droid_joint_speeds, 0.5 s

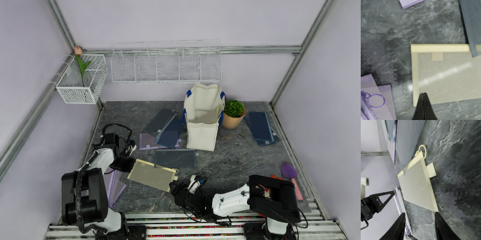R joints 77 106 43 24 30 111, 181 92 50, 64 54 -54, -41 -36 -84, 41. L joints 9 88 49 -41 15 25, 282 304 50, 19 -23 -96, -32 -93 16, 0. Camera -109 70 900, 63 -2 -78, -2 -100 0

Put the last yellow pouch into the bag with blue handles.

[0.00, 0.00, 0.00, 0.00, 0.00, 0.00, 0.56, 0.00, 0.00, 0.00, 0.00, 0.00, 0.01, 1.00]
